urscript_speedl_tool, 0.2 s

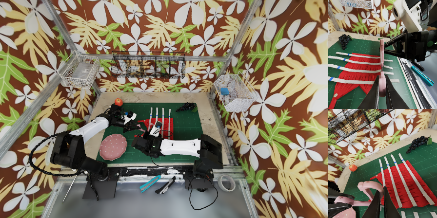R -56 688 358, 1 35 94, 91 38 -15, 9. L -148 695 365, 95 31 -10, -5 -17 -98, 9. Camera 880, 2 80 60, 100 -2 0

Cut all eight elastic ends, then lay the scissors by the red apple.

speedl(in_tool([-0.010, 0.005, 0.004, 0.00, 0.00, 0.00]), a=5) # right
rq_move(255) # right
speedl(in_tool([-0.012, -0.002, 0.002, 0.00, 0.00, 0.00]), a=5) # left
rq_move(255) # left
